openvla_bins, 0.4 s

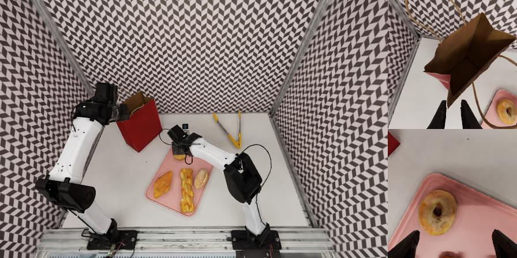R -39 98 919, -3 12 99, 100 -6 4, 94. L -327 -68 786, -14 -6 99, 98 -15 13, 17. Camera 878, -2 -63 -78

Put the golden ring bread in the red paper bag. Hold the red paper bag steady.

112 128 130 115 128 127 255 127 116 136 122 129 127 46
